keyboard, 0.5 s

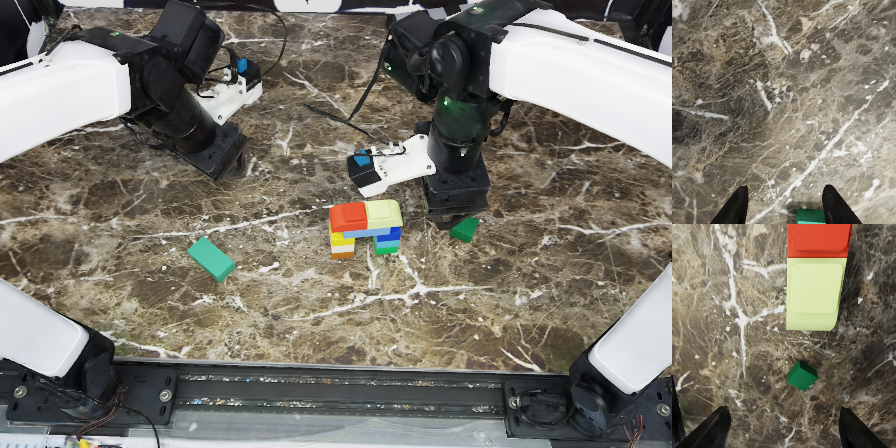R 129 553 369, 1 100 -2, -10 2 99, 70. L -156 581 454, 19 94 27, 80 1 -59, 49. Camera 689, 0 86 52, 100 0 0

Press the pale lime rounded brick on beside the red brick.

R> d3 r1
